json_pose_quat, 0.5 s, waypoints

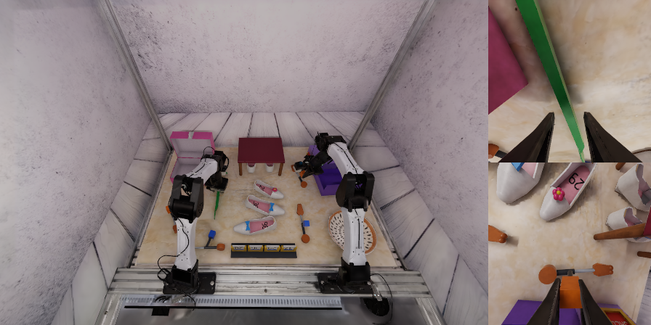R 474 -215 99, 3 44 -90, 94 30 18, 24. L 417 227 31, 3 3 -100, -25 -97 -4, 40. Camera -139 71 902, 65 2 -76, 0 -100 -2
{"right": {"position": [0.474, -0.215, 0.099], "rotation": [0.118, -0.559, -0.797, -0.194], "gripper": 0.024}, "left": {"position": [0.417, 0.227, 0.031], "rotation": [0.017, -0.992, 0.124, -0.012], "gripper": 0.040}}

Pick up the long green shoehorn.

{"right": {"position": [0.472, -0.216, 0.110], "rotation": [0.125, -0.561, -0.796, -0.189], "gripper": 0.000}, "left": {"position": [0.412, 0.228, 0.016], "rotation": [0.019, -0.993, 0.120, 0.002]}}
